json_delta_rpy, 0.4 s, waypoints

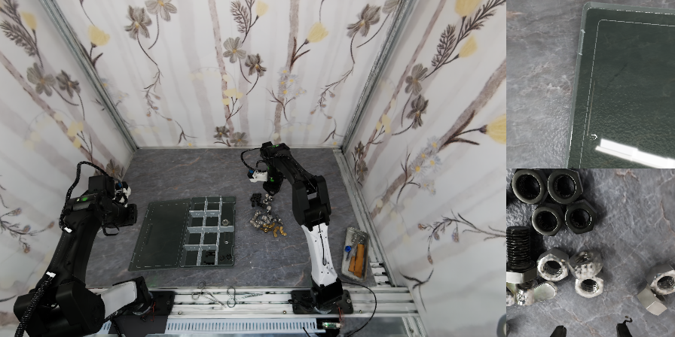R 419 -161 68, -1 -1 -100, 93 -38 -1, 29. L 238 365 162, 32 5 -95, 16 -99 0, 20. Camera -130 -74 887, 64 0 -77, -1 -100 0

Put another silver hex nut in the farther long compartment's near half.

{"right": {"position": {"x": -0.2, "y": -0.5, "z": -34.4}, "rotation": {"roll": 0.3, "pitch": 0.1, "yaw": 11.0}, "grip": 0.40}, "left": {"position": {"x": 0.1, "y": 0.1, "z": -0.2}, "grip": 0.21}}
